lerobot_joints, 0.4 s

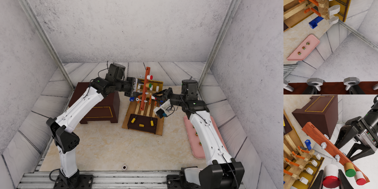R joints 6 73 75 -32 -51 -118, 333 -141 347, 46 82 -34, 13 32 94, 24. L joints -36 112 124 -46 25 -109, 391 -67 352, 36 -78 -51, 69 -14 71, 49. Camera -129 -73 881, 67 1 -74, 0 -100 -1
{"right_j1.pos": 5.8, "right_j2.pos": 73.3, "right_j3.pos": 74.8, "right_j4.pos": -32.2, "right_j5.pos": -50.7, "right_j6.pos": -118.2, "right_grip.pos": 26, "left_j1.pos": -36.2, "left_j2.pos": 112.0, "left_j3.pos": 124.1, "left_j4.pos": -45.9, "left_j5.pos": 24.8, "left_j6.pos": -109.1, "left_grip.pos": 53}

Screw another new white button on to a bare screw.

{"right_j1.pos": 8.6, "right_j2.pos": 74.8, "right_j3.pos": 74.6, "right_j4.pos": -25.1, "right_j5.pos": -48.6, "right_j6.pos": -116.9, "right_grip.pos": 22, "left_j1.pos": -36.2, "left_j2.pos": 112.0, "left_j3.pos": 124.1, "left_j4.pos": -45.9, "left_j5.pos": 24.8, "left_j6.pos": -109.1, "left_grip.pos": 48}
